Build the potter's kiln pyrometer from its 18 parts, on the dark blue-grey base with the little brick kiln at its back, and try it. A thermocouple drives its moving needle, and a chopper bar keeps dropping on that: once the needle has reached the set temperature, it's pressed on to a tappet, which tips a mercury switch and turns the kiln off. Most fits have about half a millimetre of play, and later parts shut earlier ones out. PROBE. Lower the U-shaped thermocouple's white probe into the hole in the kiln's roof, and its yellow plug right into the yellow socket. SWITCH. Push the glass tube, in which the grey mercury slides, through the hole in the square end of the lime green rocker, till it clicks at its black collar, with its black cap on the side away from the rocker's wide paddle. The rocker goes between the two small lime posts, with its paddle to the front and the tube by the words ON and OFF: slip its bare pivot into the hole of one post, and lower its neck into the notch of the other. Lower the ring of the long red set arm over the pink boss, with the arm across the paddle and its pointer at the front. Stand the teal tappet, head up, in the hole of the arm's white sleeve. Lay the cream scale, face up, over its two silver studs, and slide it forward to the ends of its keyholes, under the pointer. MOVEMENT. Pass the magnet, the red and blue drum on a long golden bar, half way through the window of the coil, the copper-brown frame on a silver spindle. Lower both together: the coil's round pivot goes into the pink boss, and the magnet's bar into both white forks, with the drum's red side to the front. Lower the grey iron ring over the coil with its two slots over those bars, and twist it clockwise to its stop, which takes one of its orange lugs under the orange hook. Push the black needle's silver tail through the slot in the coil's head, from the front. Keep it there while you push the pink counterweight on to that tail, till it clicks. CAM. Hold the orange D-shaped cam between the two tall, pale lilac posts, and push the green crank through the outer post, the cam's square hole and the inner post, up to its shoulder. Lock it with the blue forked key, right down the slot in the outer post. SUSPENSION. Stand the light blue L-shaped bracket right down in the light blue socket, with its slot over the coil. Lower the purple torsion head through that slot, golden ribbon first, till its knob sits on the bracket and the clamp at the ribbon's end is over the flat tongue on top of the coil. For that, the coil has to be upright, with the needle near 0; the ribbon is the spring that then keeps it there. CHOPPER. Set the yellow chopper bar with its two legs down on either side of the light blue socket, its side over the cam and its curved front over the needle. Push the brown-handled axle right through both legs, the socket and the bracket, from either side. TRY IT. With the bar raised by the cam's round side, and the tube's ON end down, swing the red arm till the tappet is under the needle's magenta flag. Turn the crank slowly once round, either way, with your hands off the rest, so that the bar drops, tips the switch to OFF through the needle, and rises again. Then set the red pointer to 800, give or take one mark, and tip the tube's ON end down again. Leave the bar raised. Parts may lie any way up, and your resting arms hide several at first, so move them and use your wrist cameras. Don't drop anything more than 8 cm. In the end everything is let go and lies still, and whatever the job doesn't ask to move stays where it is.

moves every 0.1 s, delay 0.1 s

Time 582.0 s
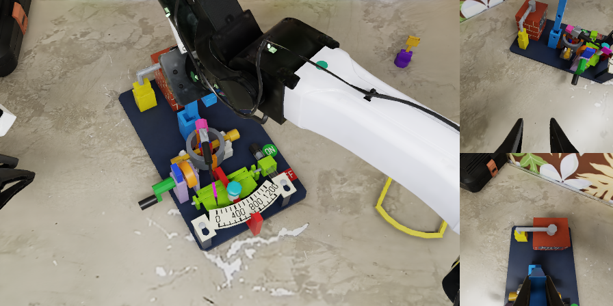C563 R489628353467571562587497549016 L437633313549568555577496436028

R498501498
R498501498
R498501498
R498501498
R498501498
R498500498
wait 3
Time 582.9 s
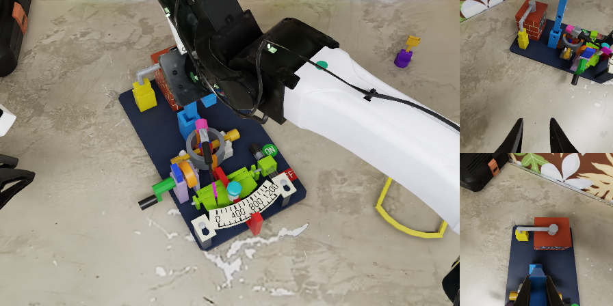C563 R489628352466571562587498550016 L437633313549568555577496436028

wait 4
R499498500
R497497500501501501490
R497496500
R498497501
R500498502
R501498503
